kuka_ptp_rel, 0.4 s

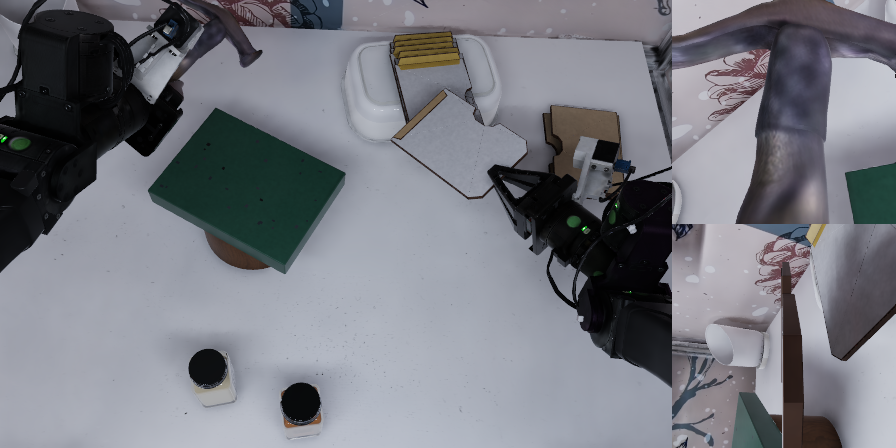R joints -4 88 34 38 -40 65, 401 -218 163, 76 61 -21, -1 -32 -95, 5. L joints -15 89 76 -19 0 30, 453 178 262, 82 -22 -53, -48 -77 -42, 31. Camera -12 4 833, 45 -3 -89, 1 -100 4

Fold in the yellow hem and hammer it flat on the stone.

R: PTP_REL {A1 0.09, A2 -0.07, A3 -0.02, A4 0.00, A5 0.26, A6 -0.09}
R: GRIP(0.0)
L: PTP_REL {A1 -0.08, A2 0.02, A3 0.14, A4 -0.12, A5 -0.07, A6 -0.04}
L: GRIP(0.5)
